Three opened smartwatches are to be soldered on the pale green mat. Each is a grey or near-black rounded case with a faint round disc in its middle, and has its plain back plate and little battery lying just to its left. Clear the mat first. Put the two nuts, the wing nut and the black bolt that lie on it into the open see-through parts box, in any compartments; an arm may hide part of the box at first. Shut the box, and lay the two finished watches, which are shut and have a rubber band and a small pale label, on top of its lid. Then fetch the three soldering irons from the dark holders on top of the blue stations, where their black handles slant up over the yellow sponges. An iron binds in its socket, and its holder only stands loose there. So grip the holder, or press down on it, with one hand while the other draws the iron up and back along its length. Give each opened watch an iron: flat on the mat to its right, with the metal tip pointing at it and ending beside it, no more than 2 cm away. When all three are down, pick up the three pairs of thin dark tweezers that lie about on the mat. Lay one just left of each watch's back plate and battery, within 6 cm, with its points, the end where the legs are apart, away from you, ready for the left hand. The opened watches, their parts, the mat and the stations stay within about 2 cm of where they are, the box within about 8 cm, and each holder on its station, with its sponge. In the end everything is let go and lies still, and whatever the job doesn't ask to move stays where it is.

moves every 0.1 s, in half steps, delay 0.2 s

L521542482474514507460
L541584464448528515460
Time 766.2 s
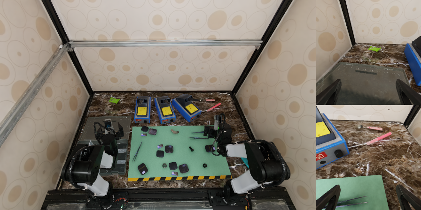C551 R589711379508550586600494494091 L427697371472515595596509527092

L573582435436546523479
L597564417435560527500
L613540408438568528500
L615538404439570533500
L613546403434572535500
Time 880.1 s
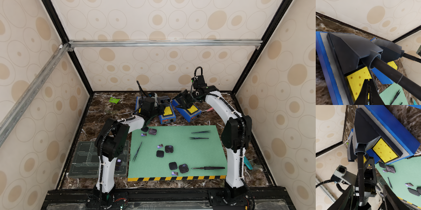C551 R525680401427565522545570445047 L511697406559543568573436477000

R497488509509498503500
R500490506506498502500
R501494503
R502496501
hold
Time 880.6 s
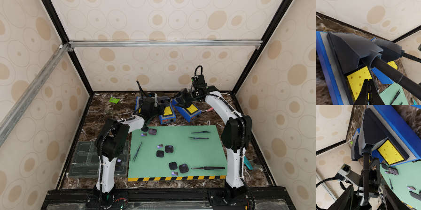C551 R524678403425562524545574450047 L511697406559543568573436477000

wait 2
R488502504502502501500 L500504500
R478506509504506500500 L501508503501500498500
R469512508 L499520502
R466522505498506499500 L497532501
R460524498 L497536501498502499500
R460526498 L499530502
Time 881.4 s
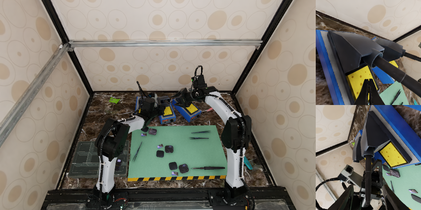C551 R523678404425561527544576451047 L511698406559543568573436477000

R465534498495504496500 L500512504
R469538497495504496500 L502498505
R479534499495504496500 L502494505
R487530500495504496500 L502492505
R493524502496506494500 L502494505
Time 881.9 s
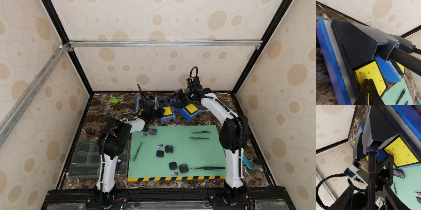C551 R517680403424560526543576452047 L510704405559546567574436479000

R495522502496506494500 L502496505
R495522502495504496500 L501496503
R494522500495504496500
R494520500495504496500
R496514499
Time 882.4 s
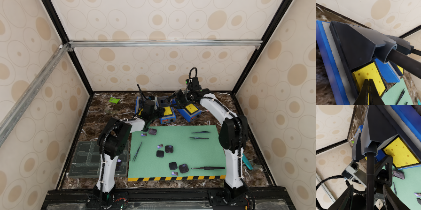C551 R516681403425560526543576451047 L511703405560544567573436477000

R498506499
hold
hold
hold
R500498500500500500490 L499514502
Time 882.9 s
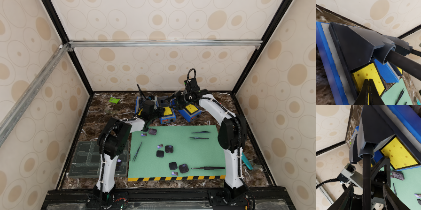C551 R515683403426562526544574449047 L511703406560543567573435477000

R498498499502500501490 L501526503502498501500
R498498499502500501460 L501534503
R498496499500500500462 L500536500499498502500
R497494497500498500481 L498538495494498504500
R501498492496498499488 L496538492492498505500
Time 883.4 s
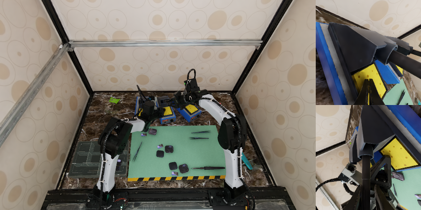C551 R515683403426561527543575450016 L511704406561540568572435475000

R499496485496496500488 L495538490489498507500
R499492480494496500488 L495540490489498507500
R497486473493494502490 L495538490489498507500
R498482465493492502490 L495540490489498507500
R499474457493492502490 L495538490489500507500
R501468447491492501490 L495538490489500507500
R509454429491494501490 L495538492489500507500
R516440410492496499490 L497536490490500505500
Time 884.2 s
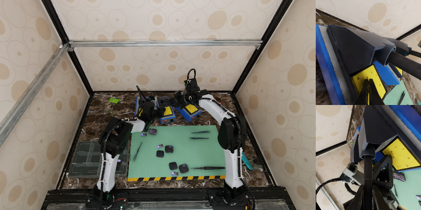C551 R515683404426561527543575450013 L511704407561539569571435474000

R525420388492496499490 L495536492489500507500
R522404376491494501490 L493538491487498506500
R518408389493494502490 L493536491487498506500
R516424410495498502490 L493536491487498506500
R517428419504494501490 L493536489487498506500
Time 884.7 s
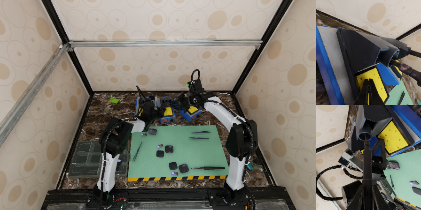C551 R519675391428563527545573448013 L512704407562538569571435473000

R517422419512490502490 L492540488485498507500
R529434415531478497490 L490530486484498509500
R540448410546466491490 L488522485481498510500
R563496400558452483490 L490492486485498507500
R580532400566444478490 L492460488487498506500
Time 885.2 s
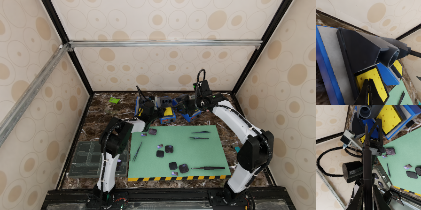C551 R523666376427564525548574454013 L512704407562538569571435473000

R590562406576436475490 L493448491492498504500
R591564423584432474490 L495436496
R574564449592424476490 L498438499
R563568468594420477490 L499438502506500496500
R549576488591418478490 L500436504508500495500
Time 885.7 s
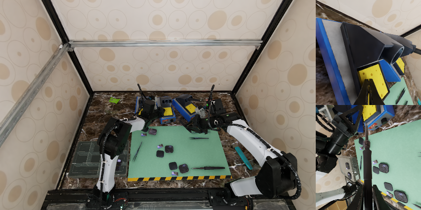C551 R540681356431569522570571495013 L510704405559547566574436479000

R541582498584420480490 L502436505510500495500
R524572511578418484490 L502436505510500495500
R512568519571418486490 L502436505510500495500
R498554527566416490490 L504438508511500493500
R487542529560416494490 L507440511514500492500
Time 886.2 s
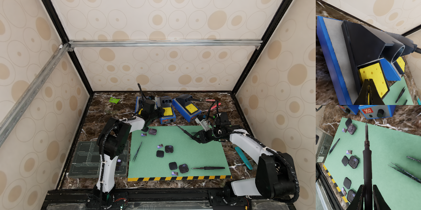C551 R551702352434572521569549553013 L510704404559549564574436480000

R473520543556414499490 L507440515515500493500
R462498563556414504490 L508442518518500492500
R449480581557416506490 L508442518518500492500
R441476585551422506490 L509448516516500491500
R439490567540434508490 L507458515515500493500
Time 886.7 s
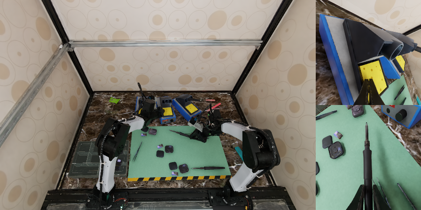C551 R550713363433573510536521591013 L510703403558551564575437481000

R444506552529448509490 L507472511510500495500
R461530513512466509490 L504488506506500496500
R470544493501478509490 L501496503
R477540481495486509490
R480534478492492510490 L501506498
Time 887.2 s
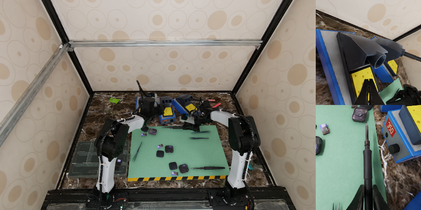C551 R541717378431573504504498600013 L511697406560544567573436477000

R485518477492494510490 L499508497
R487508478492496510490 L499508497
R489506479491496507490 L499508497
R489506477489496507490 L499508497
R491506478489496507490 L499508497
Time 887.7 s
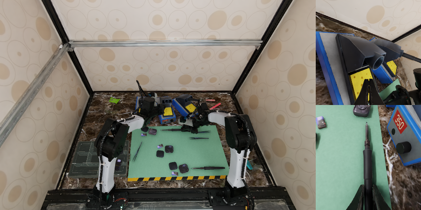C551 R540722377430572503501496600013 L511696406560543567573435476000

R491506478489496507490 L499508497
R491506478490496505490 L499508497
R494504481490496503490 L499508497
R495504483493498502490 L499508497
R499502487494498500490 L499508497
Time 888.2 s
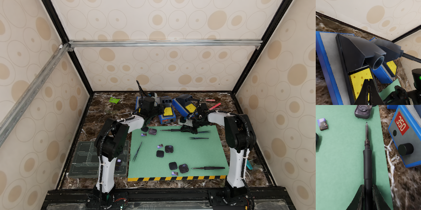C551 R539723377429570502500498600013 L511696406560543567573435477000

R500502489 L499508497
R500500494 L499506497
L499506497
L499506497
R503500503 L499506497
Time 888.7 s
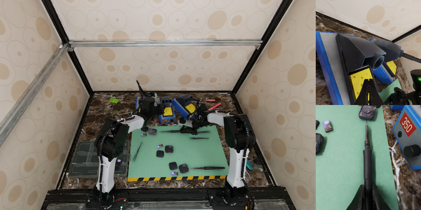C551 R538723375428569499499500600013 L511696406560543567572435477000

R503500503 L501506498
R503500503 L500502500
R503500503
R503500503
R503500503
R503500503
R503500503503502499519
R503500503503502499519
R502500505503502499515
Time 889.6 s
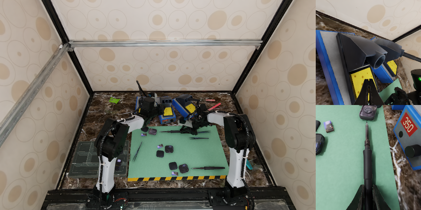C551 R538723374428569498499501600014 L511697406560543567573435477000

R500498506
R500498506
R500498506
R498498506 L505494498516508514540
R499498504 L508486495533516527540
R507478505 L521480484550528542525
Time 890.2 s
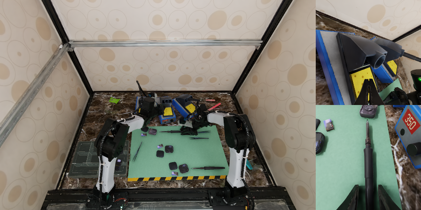C551 R538723374429570498499502600030 L511697406560544567573436477007

R514460503 L529476474562536551500
R540432485487524506500 L543466471573542557500
R563404468474544512500 L548454473580544560500
R575390458457564518500 L552448487585542559500
R572392461447572523500 L555450497585542559500
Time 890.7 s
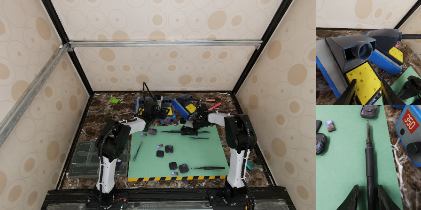C551 R541721372429570499503504600030 L515699402562543566579465449039

R556412476433572531517 L565456514584540561500
R548430486425572536517 L576460530584540561500
R543444505421570541510 L595468550583538558500
R540446519420568543500 L604490558576536560500
R535446537421564545500 L604500560566530552500
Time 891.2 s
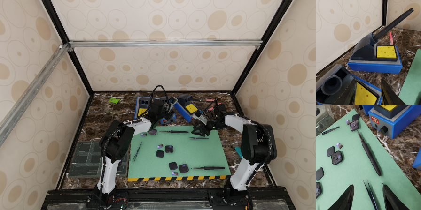C551 R555707368424565511543537582046 L527690402567534567563522426039

R532452550422564548500 L598500558558524545500
R533462555420562549500 L571502544543518533500
R534466553417562550500 L551504534530512522500
R536464558419562551500 L527514519516506514500
R538460559422564550500 L515518510507502509500
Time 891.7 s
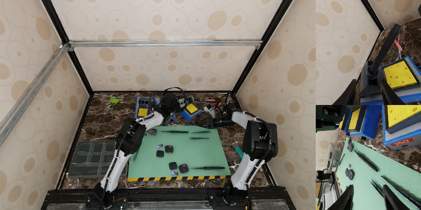C551 R564703376417554517556576532047 L546685413571524566540563434039

R537460563422562550500 L510522502502502507500
R536458569424562549500 L510522502
R532454576427558548500 L510520502
R527452576428554546500 L510516502
R516446578436544540500 L508516501
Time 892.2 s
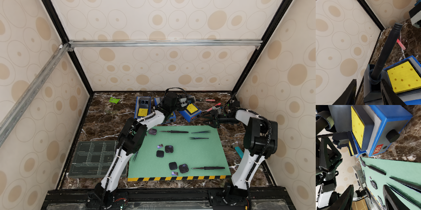C551 R571700386415545527536588469047 L548685415571524566536569436039

R507442579442536536500 L506512500
R490430590462520527500 L502504501
R476420600480508520500
R467430584493498514500 L499496502
R467444556496492511500 L499494502
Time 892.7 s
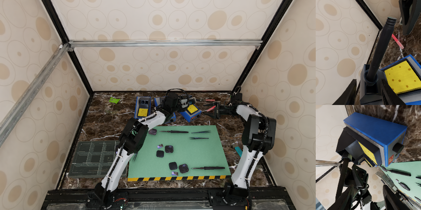C551 R574693402416541535509575434047 L549688415571525565534569436039

R479468522495494509500 L499496502
R493482506495496509500
R497488497497498508500
R496486499500498506500
R497486501502496507500
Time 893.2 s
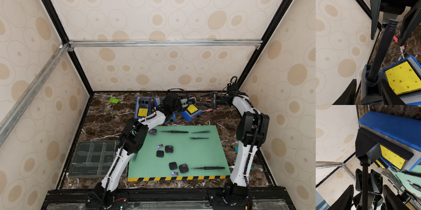C551 R569686411414539533508573432047 L549687415571525566535569436039

R497486501504496506500
R497486501504496506500
R499488502505498504500
R501490503
R501494503
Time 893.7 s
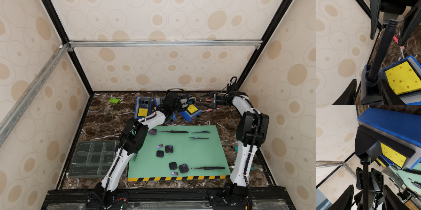C551 R569685411413537532506573432047 L549687415571525566535569436039

R503496503
R503498503
R503498503
R503500503
hold
R490498509503502497500 L497508503503500499500
R478498513505502498500 L495516507
R466500511 L494530511
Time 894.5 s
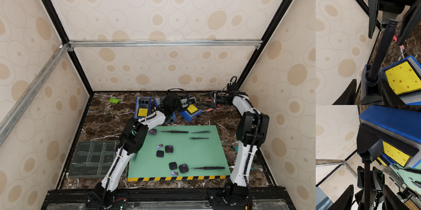C551 R568684411412536532506574433047 L549687415571525566535569436039

R454506502 L494542511
R451510495 L493536508
R455502494497504497500 L492522505
R465490496500504496500 L495506502
R472482494502504494500 L496504499
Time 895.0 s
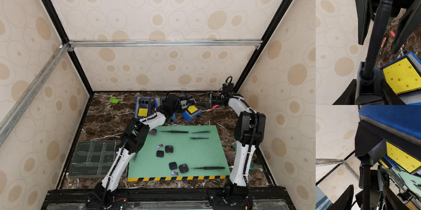C551 R562687412411535531506574433047 L549692416571525566535569436039

R483476494504504495500 L496506499
R490476492502506494500 L496506499
R496476494502506494500 L497506497
R498476495502506494500 L499506497
R496476494505504493500
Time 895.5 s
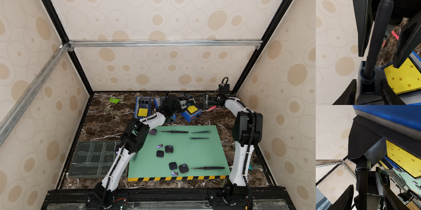C551 R558688412411535530506573432047 L548692417571524566535569437039

R496476494505504493500
R498478495504504495500
R497486497
hold
R502508501
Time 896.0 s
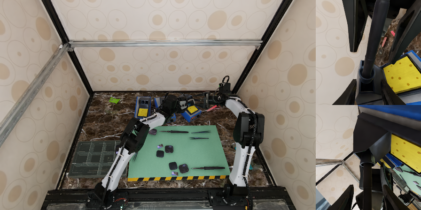C551 R557685412412536532506575434047 L548692416571524566535569437039

R500510500
R500506500
R500506500
R500506500
R500506500
R500506500
R500506500
R500506500
R498506499498500499491 L500512500
R498508499498500499491 L499526502
R498508499497500501460 L499534502
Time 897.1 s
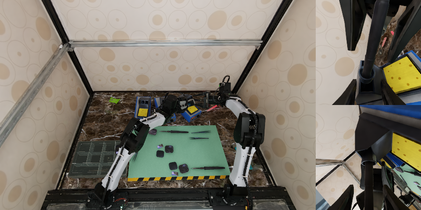C551 R557684412413537533506575434045 L548692416572524566535569437039

R498508499500500500461 L499538502497498501500
R499506497499498502480 L500538500
R498506495497496501487 L501536498494500504500
R502502490497496501487 L501536498494500504500
R506500485497494503487 L501536498494500504500
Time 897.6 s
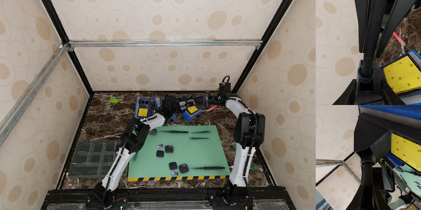C551 R557685411413536533506574433014 L548693417572521566536570438039

R511494481496492505490 L499536497494500504500
R517488477496492505490 L499536497494500504500
R520482469493492506490 L499536497492500504500
R526474465493492508490 L500534496492500505500
R533460446491494507490 L500530496492500505500
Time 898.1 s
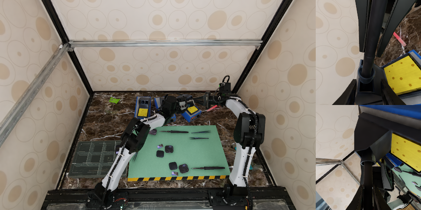C551 R557685411413537532508575435014 L548694417572520567536571439039

R538448431489496507490 L500526496492500505500
R545426414492500505490 L496526499492498505500
R549406401493502506490 L492526504492496505500
R539412406493500506490 L492524504493496506500
R526426418495496507490 L492524504494496504500
